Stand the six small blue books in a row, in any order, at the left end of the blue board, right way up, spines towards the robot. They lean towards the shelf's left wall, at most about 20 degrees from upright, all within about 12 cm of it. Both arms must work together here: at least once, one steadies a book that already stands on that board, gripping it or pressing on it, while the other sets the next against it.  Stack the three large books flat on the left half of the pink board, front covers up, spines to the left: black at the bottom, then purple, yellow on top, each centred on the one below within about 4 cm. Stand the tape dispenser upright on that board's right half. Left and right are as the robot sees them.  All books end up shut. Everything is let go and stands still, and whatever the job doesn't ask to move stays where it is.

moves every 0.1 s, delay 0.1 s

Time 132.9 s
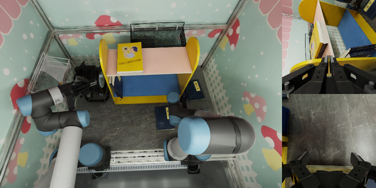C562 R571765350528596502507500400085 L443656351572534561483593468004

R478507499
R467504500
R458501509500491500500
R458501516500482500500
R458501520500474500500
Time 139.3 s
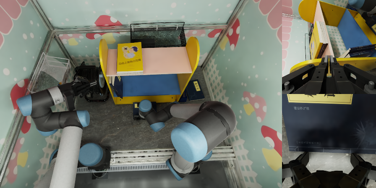C562 R509769338500600503600500507085 L443656351572534561483593468004

R500500503
R499500503
R499500503
R499500503
R500500503
R500500503
R500500504
R500500504
R500500504502499500500
R499499504504498500500
R499497503505498499500
R500496503505498499500
R500494503504498498500
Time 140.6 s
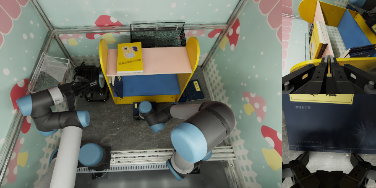C562 R509768338501600507600499509085 L443656351572534561483593468004

R500494503504498498500
R500492503504498497500
R500492503505498497500
R500492504507499496500
R499493505509500496500
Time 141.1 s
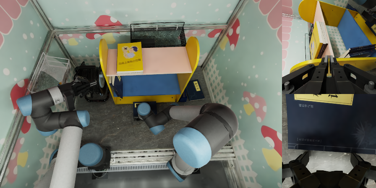C562 R510766338505599513599494512085 L443656351572534561483593468004

R499494506512502495500
R499495507513502495500
R500496507514503495500
R500496507514502496500
R500497506516502497500
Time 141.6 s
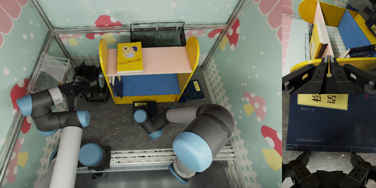C562 R510764340512594531599485507085 L443656351572534561483593468004

R499498506516502498500
R499499505517502499500
R500499505516503499500
R500499504517502498500
R500500504518502498500
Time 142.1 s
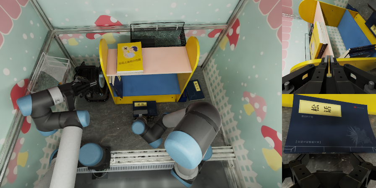C562 R509763342514585551599483500085 L443656351572534561483593468004

R500501503518502498500
R501501502517503498500
R501499501515505497500
R501498500514505496500
R501496500510504491500
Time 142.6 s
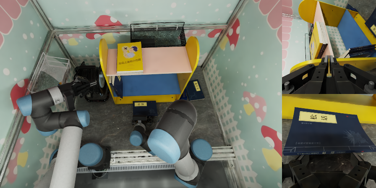C562 R510762343520566572598481490085 L443656351572534561483593468004

R502495500507501486500
R504491502499498477500
R506489503494496472500
R503488508491484470500
R499489512491472473500
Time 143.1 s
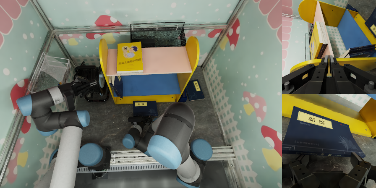C562 R512759344537556574586449495085 L443656351572534561483593468004

R493492513490461473487
R489494510490460472487
R486499505491460471469
R486501503490460472481
R488505500491464474467
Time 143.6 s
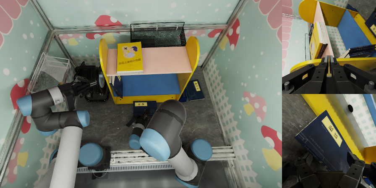C562 R507756347512556582544423546056 L443656351572534561483593468004

R491505499491466476481
R494506498493472480475
R497505498494476483489
R498504498497487490463
R500504497499495496472
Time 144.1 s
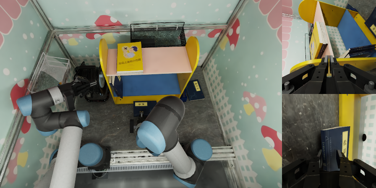C562 R504758347496562578499422562027 L443656351572534561483593468004

R500499499500501500473
R501495500500500500485
R500486503500500500484
R500480505500500500485
R500475507
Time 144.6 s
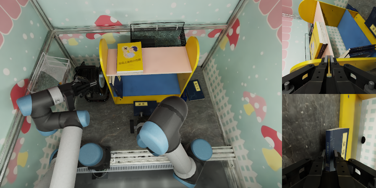C562 R504754347496562578497422562012 L443656351572534561483593468004

R500474507500500500488
R500483504500500500490
R500492502500500500491
R500500501500500500491
R500500501500500500491
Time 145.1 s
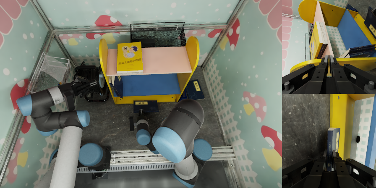C562 R504748348496562578496422562009 L443656351572534561483593468004

hold
hold
hold
hold
R497494498502501504491 L502503501
R495489495503503509491 L504507502
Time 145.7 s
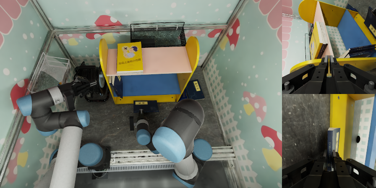C562 R503747348496562578497422562009 L443656351572534561483593468004

R490474489506506521491 L510516506502500500496
R486464484509509529491 L513523508504500500514
R482453481511511537491 L517529511505499499500
R480451480511512538491 L517530511504499499500
R479448484511513539491 L518530511504499500491
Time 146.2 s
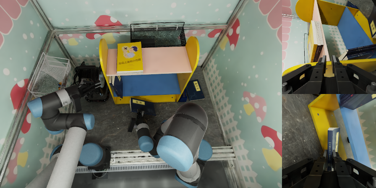C562 R498732342482547586540423550009 L449665354571531564484595473018

R476447486510513539491 L517529511503499500486
R474445492509514539491 L516526511503499500486
R472444495508514540491 L516523511
R472446500508514538491 L515519510502500500500
R473449503507513537491 L514517510
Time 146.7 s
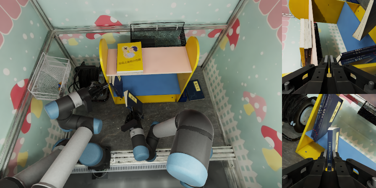C562 R487710338480526594584454530009 L455675359570528566484596476004

R477459511507511530491 L513514511
R480467518506509526491 L513512511
R485482528506506518491 L512510510
R488490534506505514491 L511510509
R493502543506502506491 L508509506
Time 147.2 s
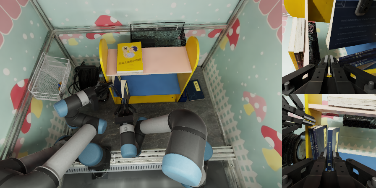C562 R478694347487509599599494514009 L461681364570527566484596477004

R495508548506501502491 L505508503
R497512547505500500491 L502507501
R497511542505500500491 L501507500
R498508528503500500491 L501506500
R499507520 L501505500
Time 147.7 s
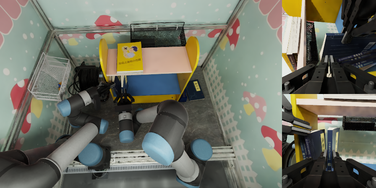C562 R475697366488500599599496512009 L462684365570528566484596477004

R499504508 L501504500
R499503504 L501503500
R499502500 L501503499
R499502500 L501502500
R499502500 L500502500
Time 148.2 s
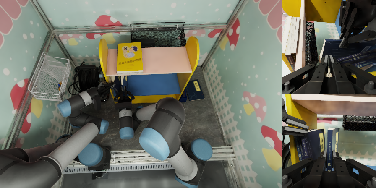C562 R475697368488500599599496512009 L462684365570527566484596478004

L500503500
L501503500
L501502500
L500502500
L500502500
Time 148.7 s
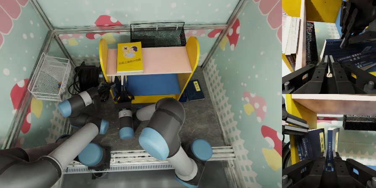C562 R475698368488500599599496512009 L462684365570527566484596478004

L500503500
L501502500
L500502500
R499500500 L500502500
R498501500 L500502500
R496502500 L500502500
R494503500 L500502500
R493503500 L500502500
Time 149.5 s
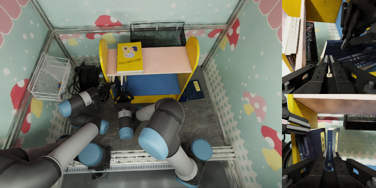C562 R474698368488500599599496512009 L462684365570527566484596478004

R493503500 L500502500
R495503500 L500502500
R495503500 L500502500
R497502500 L500502500
R497501499 L500502500
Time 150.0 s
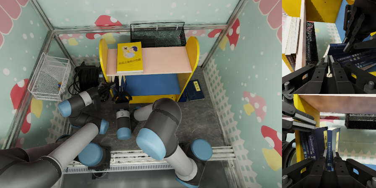C562 R471699368488500599599496512009 L462684365570527566484596478004

R499501499 L500502500
L500502500
L500502500
L500502500
L500502500
L500502500
L500502500
L500502500
R500501500501500499514 L500502500
R501501500 L500502500
R502501499500500500506 L500502500
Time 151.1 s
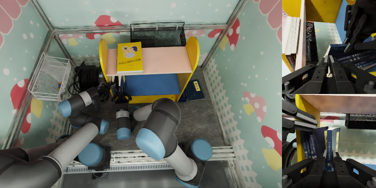C562 R471700368488499599599495512018 L462684365570527566484596478004

R503500498 L500502500
R502499494500500500494 L500502500
R501497489 L500502500
R496497484 L500502500
R493497482 L500502500
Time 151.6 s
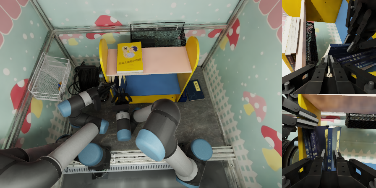C562 R471700364487500599599495513017 L462684365570527566484596478004

R492497478 L500502500
R494498475 L500502500
R497499475 L500502500
R499499476 L500502500
R501499483 L500502500
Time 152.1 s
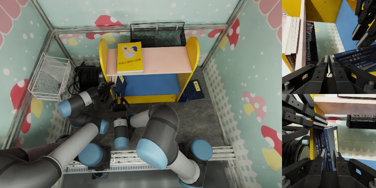C562 R468700354487500599599495513017 L462684365570527566484596478004

R502499488 L500502500
R502498495 L500502500
R502498498 L500502500
R502498500 L500502500
R502498500 L500502500
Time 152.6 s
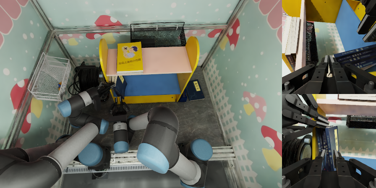C562 R469700350487500599599495513017 L462684365570527566484596478004

R502498500 L500502500
R502498500 L500502500
R502498501 L500502500
R501498501 L500502500
L500502500
L500502500
L500502500
R506500492496502501500 L500501500
R512500483493503502500 L500499500
R529503471484505503500 L499495499
R539505467479506503500 L499491499
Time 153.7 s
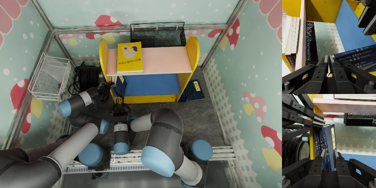C562 R473700346491508599599497509017 L462684365570528566484596477004

R533504476484505503500 L499492499
R542509490482503502500 L496492497
R556518501476501500500 L493491494
R579525503467501500500 L492490493
R579525505467500500500 L494491495
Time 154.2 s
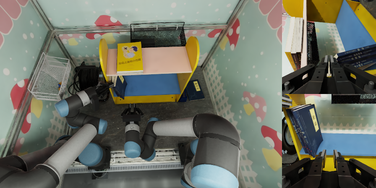C562 R493705341496539592600499505017 L460681363570528566484596477004

R579524505468500501500 L497494498
R579524504469500501500 L499496499
R580522503471500502500 L500498500
R581520503472499502500 L500498500
R581517502474498504500 L500497500
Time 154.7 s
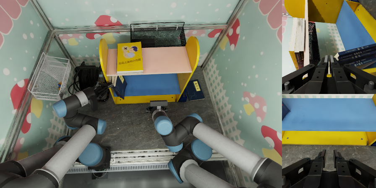C562 R533717345496581559600501506017 L459680362570528566484596477004

R580515501476498505500 L500497500
R581514500478498506500
R581513500479498506500
R581512500480498507500
R580511500480498507500
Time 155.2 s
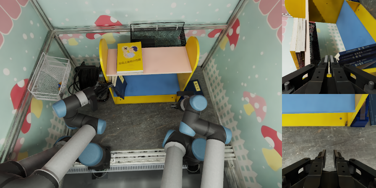C562 R569723346488596527599511507017 L459679362570528566484596477004

R573512506482498507500
R566513512483498507500
R551515524487499508500
R542515532489499508500
R525516545493499508500
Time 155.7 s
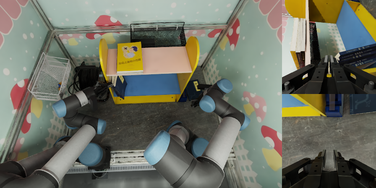C562 R596729354477597503597522506017 L459679362570528566484596477004

R515516553496499507500
R505517561498500508500
R502518563499500508500
R500516559499500507500
R499515553500500506500
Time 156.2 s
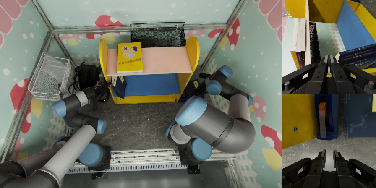C562 R599736380467594498594533505017 L459679362570528566484596477004

R500510537500501504500
R500508525500500503500
R500504510
R499503505
R499502501
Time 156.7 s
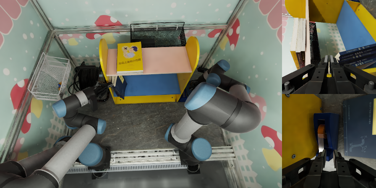C562 R599738390463593499593537505017 L459679362570528566484596477004

R499502501
hold
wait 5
R499501508499500501500
R497501516
R493504536498500503500
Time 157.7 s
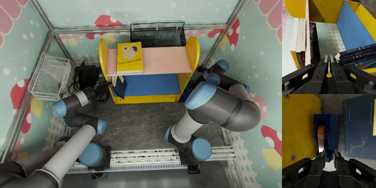C562 R599739393462593498592538505017 L459679362570528566484596477004

R489505549498500504500
R487507560497500506500
R486508560497499505500
R487514549497499504500
R488520537498499503500
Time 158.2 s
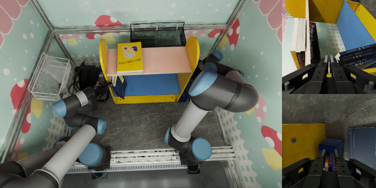C562 R592742417456590494590544504017 L459679362570528566484596477004

R489527517
R489531508
R489532500
R490532498
R493522493
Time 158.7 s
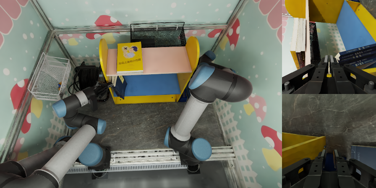C562 R588755422455589493589545504017 L459679362570528566484596477004

R496515488
R499505481
R501502476
R503498469
R503497466
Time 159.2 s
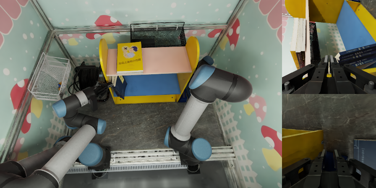C562 R587759413455589493589546504017 L459679362570528566484596477004

R504497463
R504497462
R505498462
R504497462
R504497463
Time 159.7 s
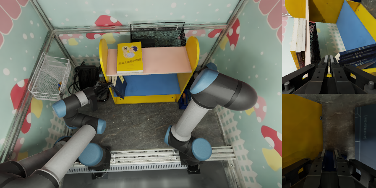C562 R589758399455589493589546504017 L459679362570528566484596477004

R504497462
R504498466
R504498468
R503498478
R502499484
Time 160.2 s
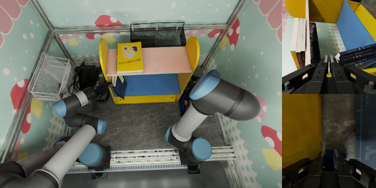C562 R591757383455589493589546504017 L459679362570528566484596477004

R502495493
R504491495
R508478499
R511470500
R512464498502501498500
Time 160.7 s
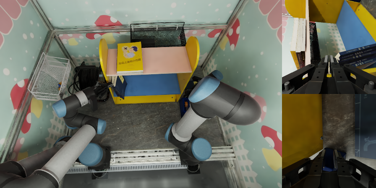C562 R593752382455589493589546504017 L459679362570528566484596477004

R511465495503501497500
R507473479508502490500
R502480466512503485500
R495491450517505477540
R491495446518505474540
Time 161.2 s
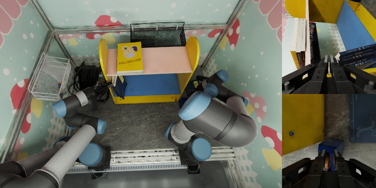C562 R595741372469595507595531506018 L459679362570528566484596477004

R487501451514503473540
R487502461510502475540
R492502480504501485540
R496501491502501493528
R500500500500500500515
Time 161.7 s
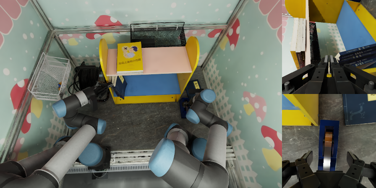C562 R591742357499597523600500505076 L459679362570528566484596477004

hold
hold
hold
hold
R499505502500501500500
R498510504500503500500
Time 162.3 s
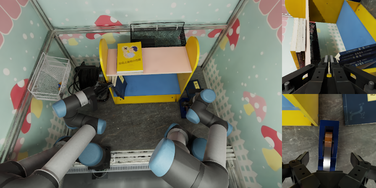C562 R591742357499597523600500505085 L459679362570528566484596477004

R497521508499505500500
R496528510499507500500
R497534509499505500500
R498533506
R499530503
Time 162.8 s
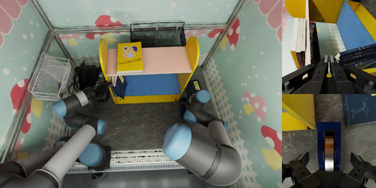C562 R590753361501597523600500498085 L459679362570528566484596477004

R499527503
R500519502
R500513501
R500505500
R499502500
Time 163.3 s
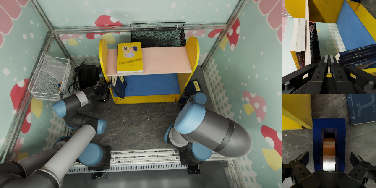C562 R590761362501597522600500498085 L459679362570528566484596477004

R500498500500500500488
R500497500500500500488
R501495500500500500480
R500494501500500500491
R501493501501500500482
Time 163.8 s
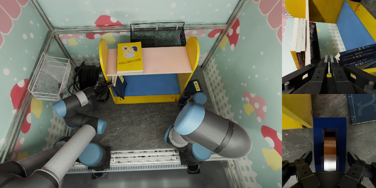C562 R590760361501598522600500498065 L459679362570528566484596477004

R501493501501500500490
R501493501501500500460
R500493501500500500460
R501488502500500500460
R501484502500500500460
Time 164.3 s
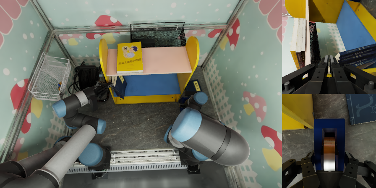C562 R589757361500598522600500497055 L459679362570528566484596477004

R501486502
R501493501
R501498501
R501499502
R501499502
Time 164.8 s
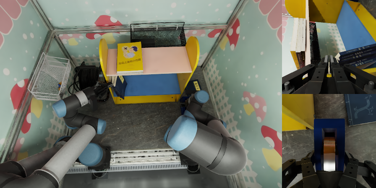C562 R590754361500598522600500497055 L459679362570528566484596477004

R501499502
hold
hold
R501492497
R501484494
R502465486
